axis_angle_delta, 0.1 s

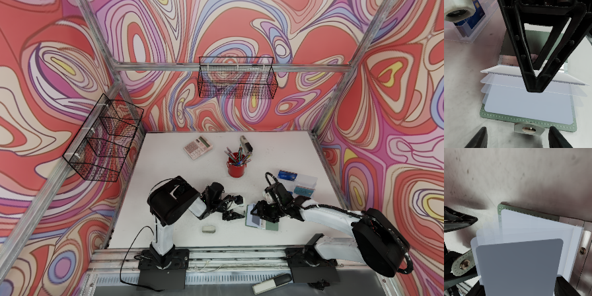R 170 -99 36, 11 56 -82, -17 -81 -57, 55. L 192 -31 26, -5 -90 -44, -100 4 3, 50. Camera -124 74 888, 63 -1 -77, -2 -100 1

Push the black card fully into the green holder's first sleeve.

right position: 0.0 0.0 0.4; rotation: 0.72 -0.26 0.65 1.2; gripper: 5.2
left position: -0.2 0.0 -0.2; rotation: -0.61 -0.79 0.11 0.4; gripper: 5.0
